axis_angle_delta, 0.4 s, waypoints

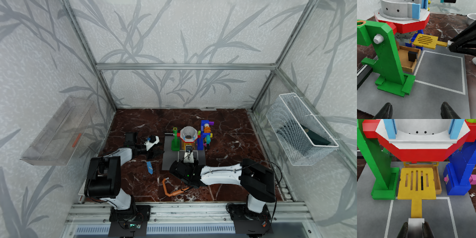R 270 2 98, 88 -3 -48, -4 -100 0, 15. L 315 159 115, 26 -91 -34, -96 -27 0, 51. Camera -111 61 894, 64 -1 -77, -1 -100 0

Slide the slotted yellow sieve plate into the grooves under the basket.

right position: 0.2 -0.3 0.2; rotation: -0.15 -0.47 -0.87 1.1; gripper: 0.0
left position: 0.0 0.0 0.0; rotation: -0.51 0.86 -0.09 0.2
